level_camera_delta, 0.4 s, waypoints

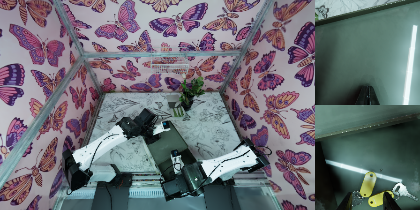R 92 700 139, -11 94 32, 96 2 28, 43. L 5 679 328, 58 81 13, 22 0 -98, 0. Camera 902, -1 77 64, 100 1 0

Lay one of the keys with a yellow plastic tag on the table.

R495518502499498498501 L497505499499499503500
